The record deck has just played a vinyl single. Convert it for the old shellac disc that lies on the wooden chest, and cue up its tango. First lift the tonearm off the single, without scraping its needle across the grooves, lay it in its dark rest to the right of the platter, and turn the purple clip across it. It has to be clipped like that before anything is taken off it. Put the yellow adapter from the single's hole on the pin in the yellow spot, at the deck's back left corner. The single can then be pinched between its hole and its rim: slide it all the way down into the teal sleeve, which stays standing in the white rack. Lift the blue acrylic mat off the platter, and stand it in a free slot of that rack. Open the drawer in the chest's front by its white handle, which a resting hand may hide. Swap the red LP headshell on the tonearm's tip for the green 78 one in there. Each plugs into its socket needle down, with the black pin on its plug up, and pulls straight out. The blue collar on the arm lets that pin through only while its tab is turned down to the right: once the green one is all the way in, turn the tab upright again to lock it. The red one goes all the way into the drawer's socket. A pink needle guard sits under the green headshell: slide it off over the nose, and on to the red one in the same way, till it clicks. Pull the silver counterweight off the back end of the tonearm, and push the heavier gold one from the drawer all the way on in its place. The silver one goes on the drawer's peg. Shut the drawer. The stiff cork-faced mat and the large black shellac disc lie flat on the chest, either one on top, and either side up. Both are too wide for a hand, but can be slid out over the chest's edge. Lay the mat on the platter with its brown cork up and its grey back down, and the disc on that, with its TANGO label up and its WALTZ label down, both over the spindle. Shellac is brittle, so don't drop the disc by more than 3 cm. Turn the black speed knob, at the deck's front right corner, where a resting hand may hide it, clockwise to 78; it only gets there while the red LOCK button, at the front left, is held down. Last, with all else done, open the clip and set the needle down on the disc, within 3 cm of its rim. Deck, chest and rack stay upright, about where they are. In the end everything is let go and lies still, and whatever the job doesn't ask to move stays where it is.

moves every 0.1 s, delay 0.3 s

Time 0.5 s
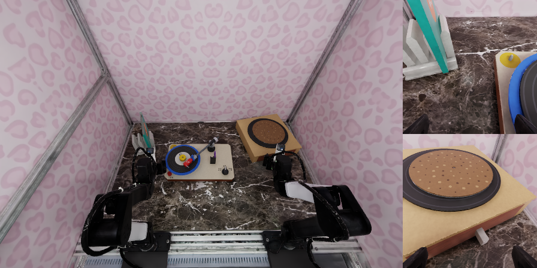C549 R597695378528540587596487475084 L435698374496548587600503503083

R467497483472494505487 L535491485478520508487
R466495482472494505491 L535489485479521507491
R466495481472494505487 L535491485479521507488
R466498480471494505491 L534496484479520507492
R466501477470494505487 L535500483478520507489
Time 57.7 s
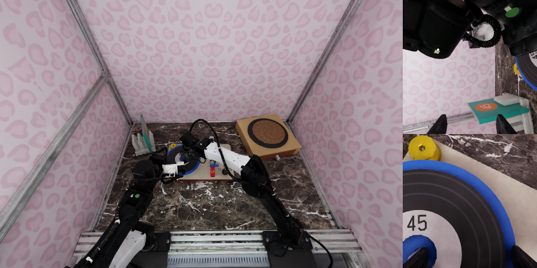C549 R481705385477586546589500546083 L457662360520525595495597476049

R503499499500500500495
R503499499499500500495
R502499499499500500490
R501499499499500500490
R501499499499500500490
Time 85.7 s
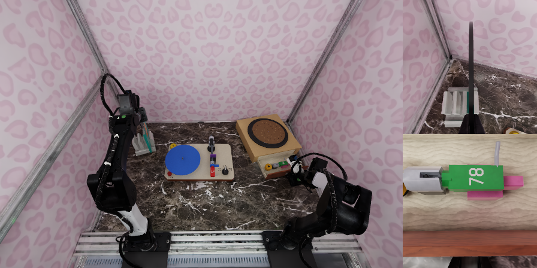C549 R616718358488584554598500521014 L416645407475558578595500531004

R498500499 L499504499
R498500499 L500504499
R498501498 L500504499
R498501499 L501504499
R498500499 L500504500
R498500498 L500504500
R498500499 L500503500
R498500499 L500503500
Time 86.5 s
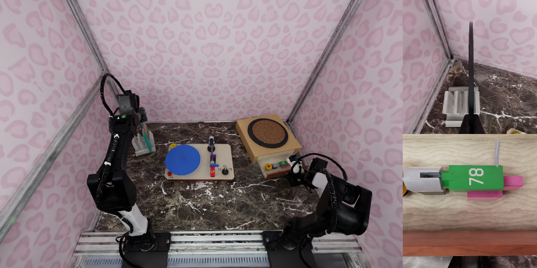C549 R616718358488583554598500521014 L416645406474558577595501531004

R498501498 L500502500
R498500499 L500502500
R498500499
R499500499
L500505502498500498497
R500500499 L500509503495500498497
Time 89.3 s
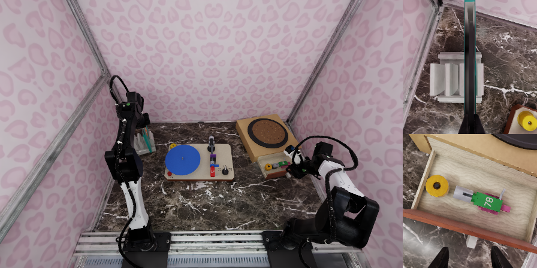C549 R610696359485588545584487552043 L414673413484588544595501532004

R490503497487478489500
R490504498487477489500
R490506498488477489505
R490507497488476489505
R491509497488476489505
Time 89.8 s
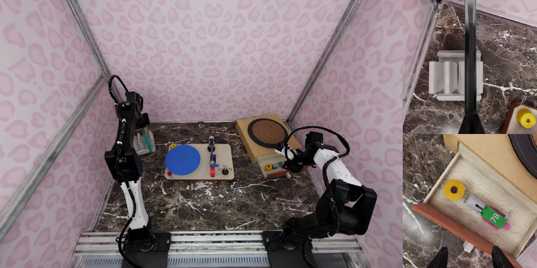C549 R605693363485593533564484575044 L414673412485589543595500532004

R492510498488476489500
R492512498488476489500
R492513497488476489500
R492515497488476489500
R493516498488475489500
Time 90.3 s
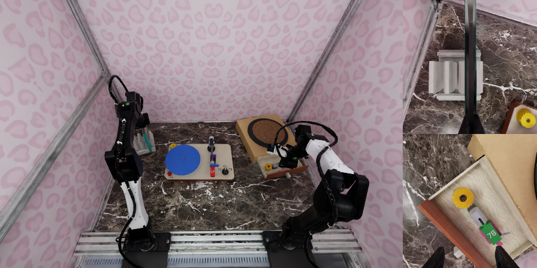C549 R599694366487597522537484592051 L414673412485589543595500532004

R493518497488475489500
R494520497488475490500
R495520496489477490500
R497519496490480491500
R498517495490484492500
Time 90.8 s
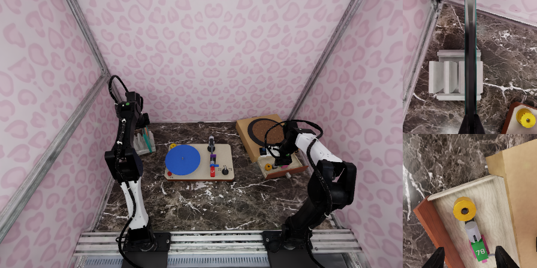C549 R594698370492599512506489599051 L414673412485589543595500532004

R500513494492488493500
R502512493492492494500
R503512491493495495500
R503515491493496496500
R502516492493497496500
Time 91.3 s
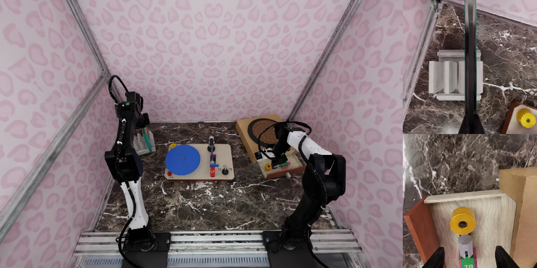C549 R591703372497600506485494599051 L414673412485589543595500532004

R502517491493497496500
R502515490493497496500
R502513489494498496500
R503512488493498496500
R503512487493498497500
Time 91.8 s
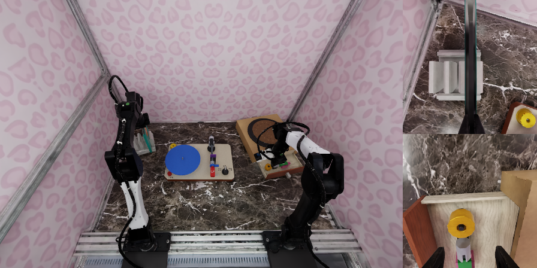C549 R591704372497600505482494598051 L414673412485589543595500532004

R503511488493498497500
R503511488493499497500
R502510488493499497500
R502508490494499498500
R501504492496500499500
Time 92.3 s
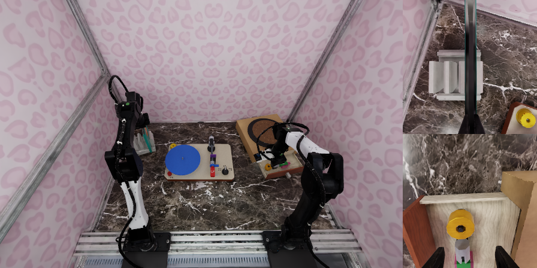C549 R591705372498600505481495598051 L414673412485589543595500532004

R501501495
R500500497
hold
hold
hold
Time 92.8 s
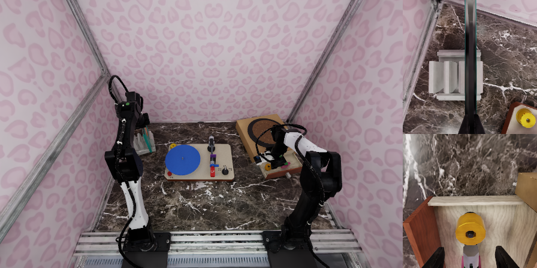C549 R592708370500600500480500598051 L414673412485589543595500532004

hold
R499504502501500500500 L500500500500500500520
R499509504 L500499500501500500520
R499514504 L500500500500500500515
R499517507 L500501498
R499517507 L500502496
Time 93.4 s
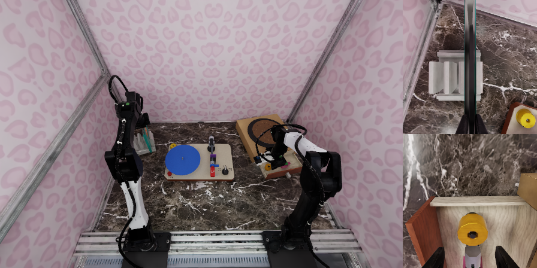C549 R592708369500600499480501598051 L414673412485589544595500532015

R499515508503499500500 L500502496
R499510508504499500500 L502496493
R499505508504500500500 L503489489
R499502508504500500500 L507478481499501497500
R499500507503500500500 L511469474500502494500
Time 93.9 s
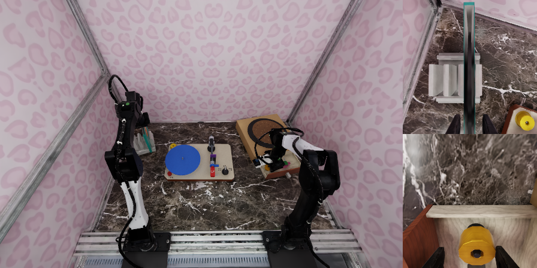C549 R592714368500600497480503598051 L414673413485588545595500532022

R499500506 L511470474500502494500
R499500506502500500495 L513468467503502488500
R499500505502500500495 L516472460504503483500
R499500504502500500490 L514481465503502484500
R500500503501500500490 L517485468505503481500
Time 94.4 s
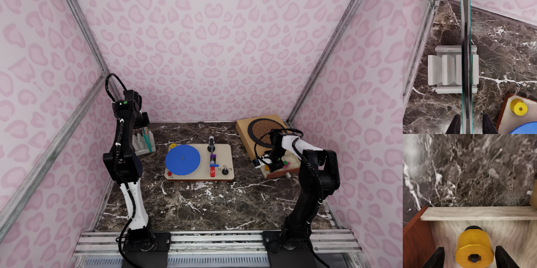C549 R592715369500600499480501598050 L416668408490590543595496530022

R500500501500500500490 L521491471505504478500
R500500500500500500490 L523499466504505475506
R500500500500500500490 L523496467506505474506
R500500500500500500495 L524498470508506473505
R500500500500500500495 L525500473509506472500
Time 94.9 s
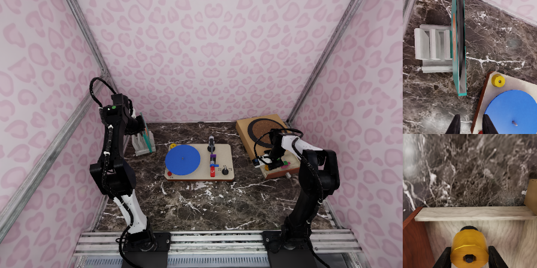C549 R592715370500600500479500598036 L421663393510589545592474529024

R500500500500500500495 L525505476509506472500
R500500500500500500505 L524509479509507472500
L524513482509507472500
L523515483509507472500
L523518485510507472505
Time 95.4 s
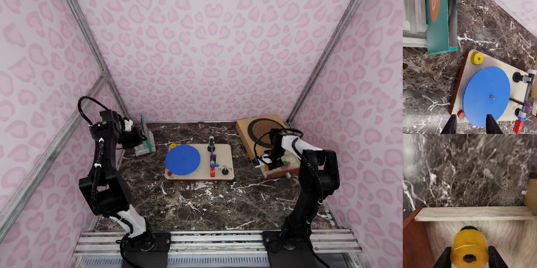C549 R592715370500600500479500598036 L426667380538579548579445526029

L523520487511507472505
L522523490512507472500
L521525492513507473500
L516516496511506479500
L514521498510506480500
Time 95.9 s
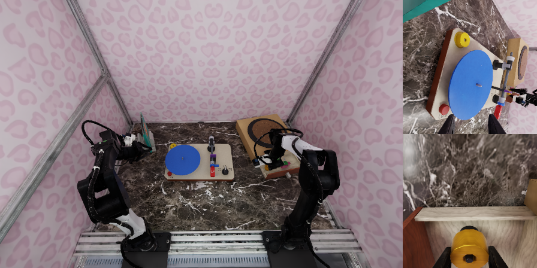C549 R592715370500600500479500598036 L432680373563560550557421523033

L513525499509506480500
L513528497508505480500
L513529496506504481500
L512521497507504483500
L510516498507503485500
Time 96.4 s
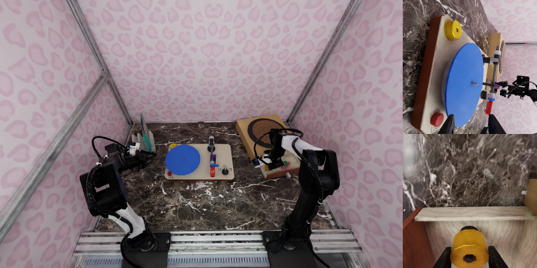C549 R592715370500600500479500598036 L436691372577539551537408515034

L509514497505503486500
L510511495504503487500
L509508495503503489500
L511505493502504490500
L513504493501504491500
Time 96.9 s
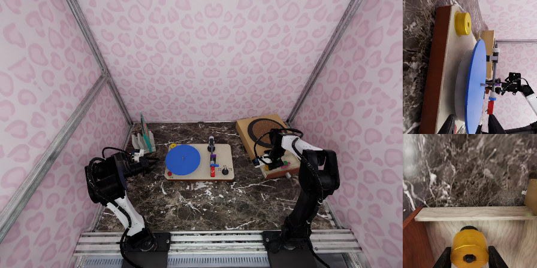C549 R592715370500600500479500598036 L438702372582526551524403510034

L515504492500504491500
L516505491499505492500
L517505491498505492500
L513503491498504492500
L511500491499503493500
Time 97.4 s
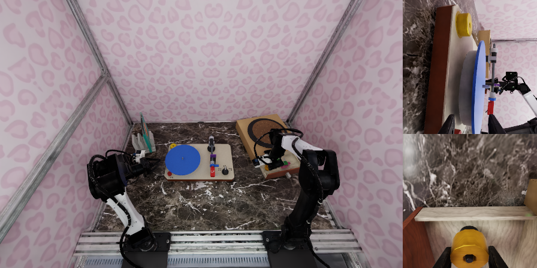C549 R592715370500600500479500598036 L439705373584521551520402506034

L509500490499503493500
L509501490498503493500
L509501490498503493500
L509501490498503493500
L508501491498503494500
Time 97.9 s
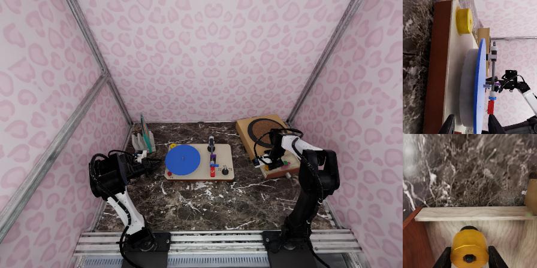C549 R592715370500600500479500598036 L441705373584519550519402506034

L507501493498502496500
L504500496
L502500498
hold
hold
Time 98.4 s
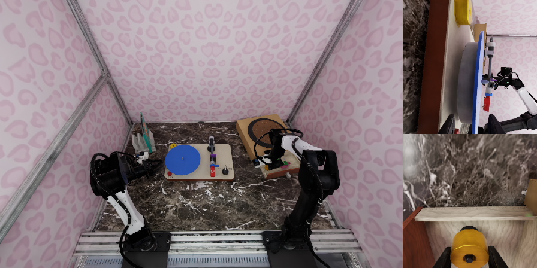C549 R592715370500600500479500598036 L443706371587515548514401507034

hold
L504499500500501501500
L509499499501503501500
L512499498501504501500
L512499499501504501500
L510498499500503501500
L507498500
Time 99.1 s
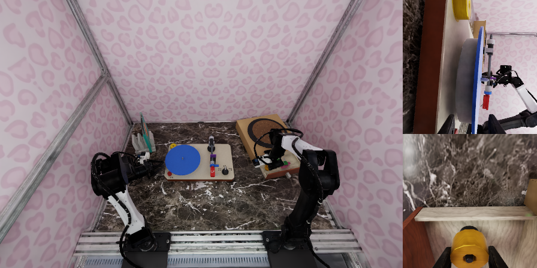C549 R592715370500600500479500598036 L445706370588515546513401507034

L507498500501502501500
L507498500501502501500
L507497501
L504497502
L501497503
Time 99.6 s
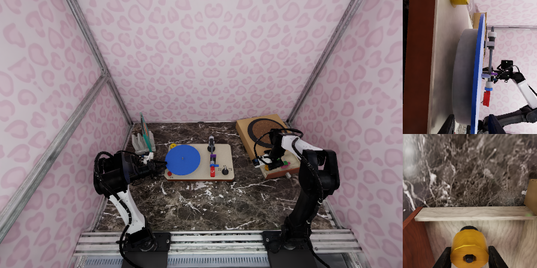C549 R592715370500600500479500598036 L449706369590515541513401507034

L498495504
L498495504
L498495503501500502467
L498495503501500502467
L498495504501500502486
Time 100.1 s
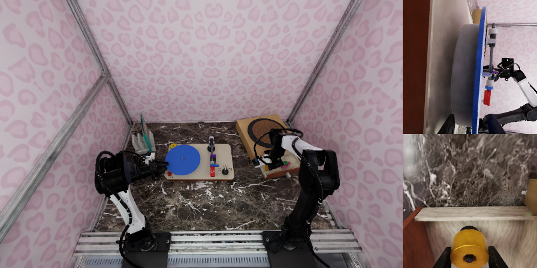C549 R592715370500600500479500598036 L451706369590515540513401507034

L498503504499499504500
L498503504500499504500
L498503503500499504500
L498503503500499504496
L498504503500499504496
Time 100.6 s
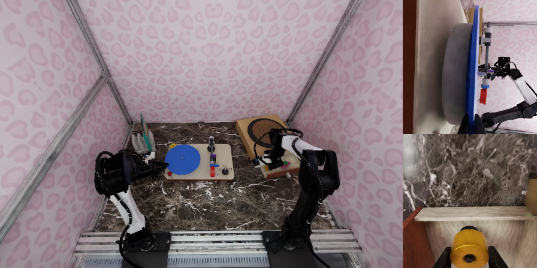C549 R592715370500600500479500598036 L451704369591512539511401506005

L498504503500499503496
L498504503500499503496
L498504503
L498503503
L498503503
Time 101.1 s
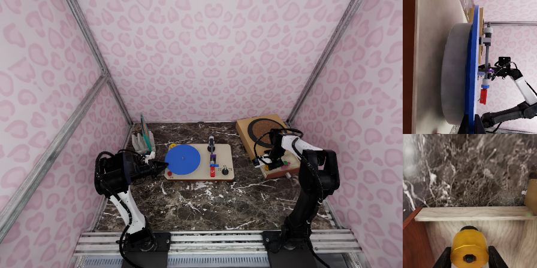C549 R592715370500600500479500598036 L451704369591513539512401506005

L498503503
R500495500 L498498502
R500490499 L498494502
R500483499 L499489501
R500477499 L499484501
R499464499 L499481500
R498454498 L499479500
R485456491501507500500 L499478499
R472462482502514500500 L500479499501500497497
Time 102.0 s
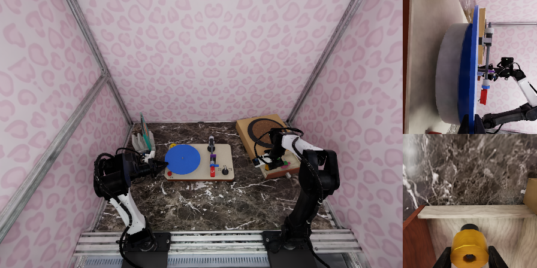C549 R592713370500600499479501598036 L451702369590517540515401507005

R470470479502515500500 L500482498501501496497
R470482475501519501500 L500475497501501496497
R472493472501523501500 L500468497501501495497
R476497475501521501500 L500466496502501494497
R476500479503520501500 L500455496503501493497
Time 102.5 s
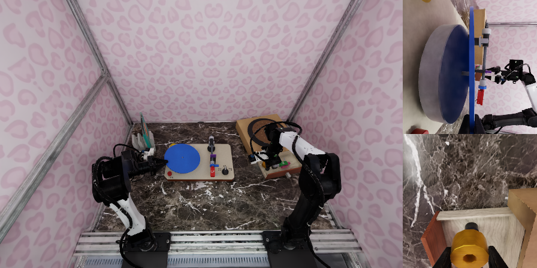C549 R583703367501600500487500599036 L451697369590520540519402508004

R477502485505521501500 L502447495503501491497
R476506483506521501500 L503440493503502490497
R481510488506518501500 L501436492503501492497
R486513494506515502500 L497437491502500494497
R491515500507513502500 L495439489503499497497
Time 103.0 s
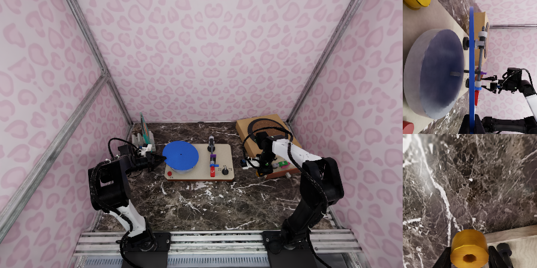C549 R573708356502600496509504600036 L450688370587526541525403509004

R493508504507509502500 L499455489502500495497
R494505506506505502500 L498457488503499497497
R496504509506503502500 L495456488503498499497
R497508507505502502500 L490447490505496502497
R498506504503501501500 L494453492507499500497
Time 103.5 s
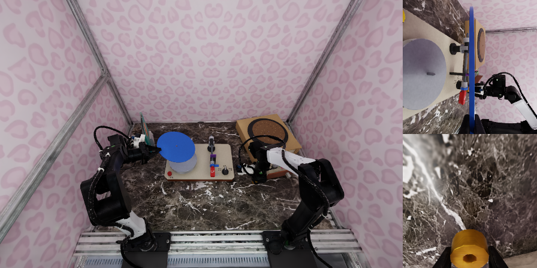C549 R569716350502600496523503597036 L447670370584531545532405507004

R498506504 L496455491507499501497
R498505504 L495457491506498502497
R499506503 L493456493506497503497
R499503502 L490448494509496506497
R499501502 L490447495510496508497
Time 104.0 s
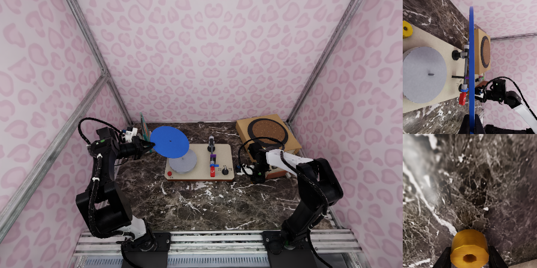C549 R569719351501600499524501597036 L442658368576541551543410508004

R499499503 L494457496508498505497
R499498503 L493459497508497507497
R499498503 L490460499508496510497
R499498503 L486458502510494513497
R499498503 L484457505511494515497
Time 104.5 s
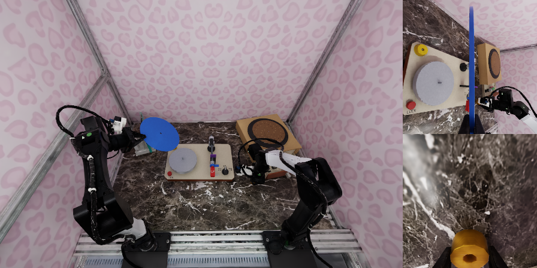C549 R569720351501600499524501597036 L435643368562550561558419507004

R499499502 L484465509511493515497
R499499501 L483469511510493516497
L483476516510493517497
L482476520511494518497
L482480525512494518497
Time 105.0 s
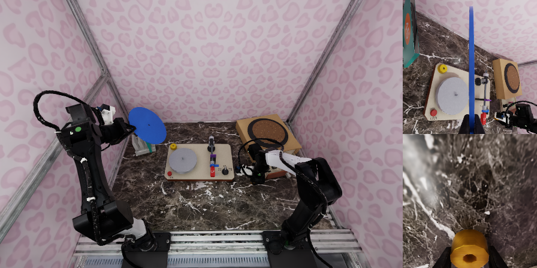C549 R569720351501600499525501597036 L427630369540558571576436510004

L479481529514494520497
L477484534515494521497
L476486536516494522497
L475492539516494522497
L474495540516494523497
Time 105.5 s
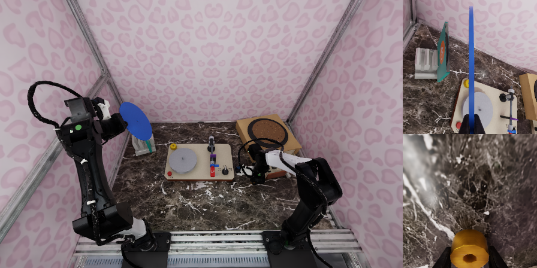C549 R569720351501600500525500597036 L419627373514562577588456520004

L474495541518494524497
L473494543520494525497
L475497542520495523497
L478496541520496522497
L483492537520498519497
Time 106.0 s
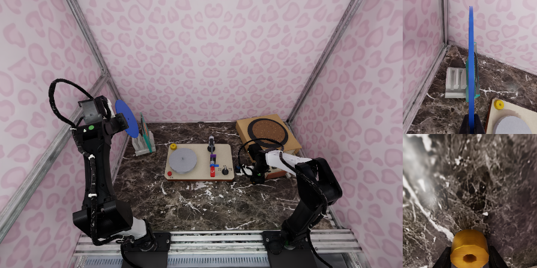C549 R568720352501600500525500597036 L409635382487561578594481530004

L490498532517501513497
L495507528514503508497
L499515525511505504497
L502511523510506503497
L504508522510506502497
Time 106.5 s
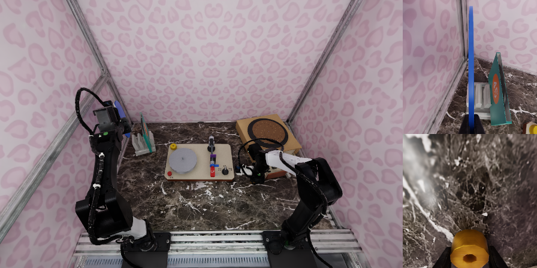C549 R568720352500600501525499597036 L401645390469552580593500536004

L505503520510506501497
L506502519510506500497
L506503518509506500497
L506502517509506500497
L507497517509506500497
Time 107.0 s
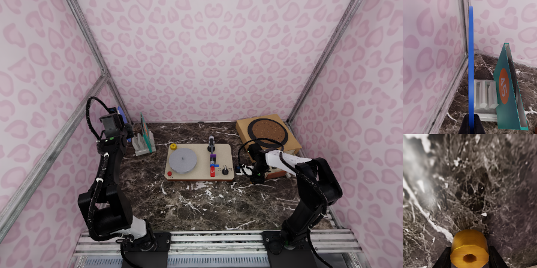C549 R568720352500600501525499597036 L399656392468553578593502536004

L507495516509506500497
L507494516509506500497
L506497516509506500497
L506500516508506499497
L506501516507506499497
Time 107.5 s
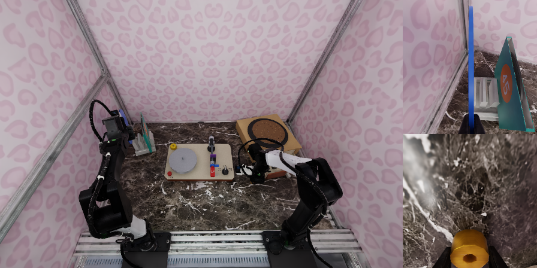C549 R568720352500600501525499597036 L399660392468554578593502536004

L507497515508506499497
L507494515509506499497
L507491514509506500497
L507490515509506500497
L507490515509506500497
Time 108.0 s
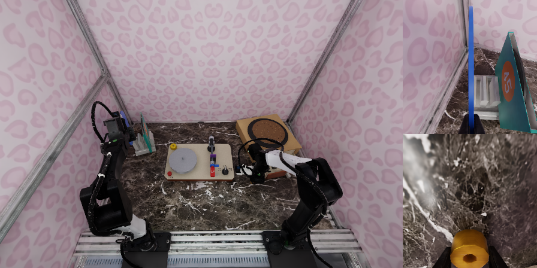C549 R568720352500600501525499597036 L399664393468555577593503536004

L507490515509506500497
L507490514509506500497
L506490512508505500497
L504489509507504500497
L502490507506502500497
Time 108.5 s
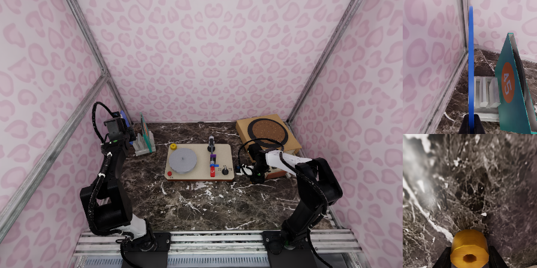C549 R568720352500600501525499597036 L399664394469554578593502536004

L501493504504501500497
L500496501
hold
hold
hold
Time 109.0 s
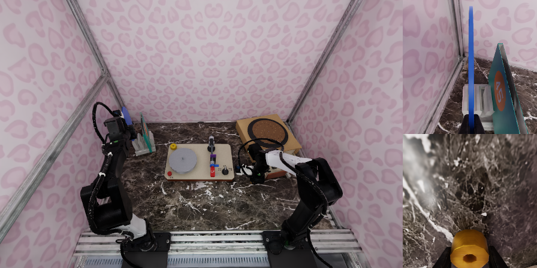C549 R568720352500600501525499597036 L401661397472549583595500532004

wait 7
R500499500500500500518 L499505499498500500497
R500499500500500500518 L500510499
R500500500500500500511 L500517499496500499497
L499522500496500498497
R500494500 L499524502496500499497
